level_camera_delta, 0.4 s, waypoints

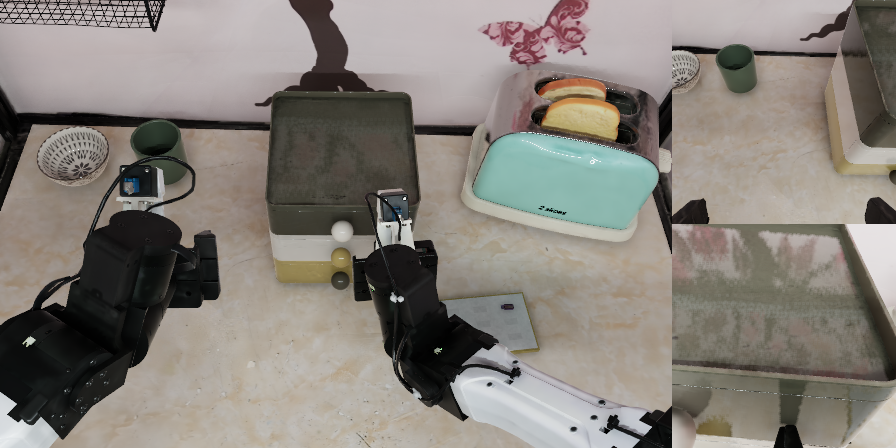R 77 692 424, -7 35 93, 100 -4 9, 0. L -175 592 351, 0 55 83, 100 -1 1, 78. Camera 867, 1 84 54, 100 -2 0

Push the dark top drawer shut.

R495493503502498503500 L500500500500500500501
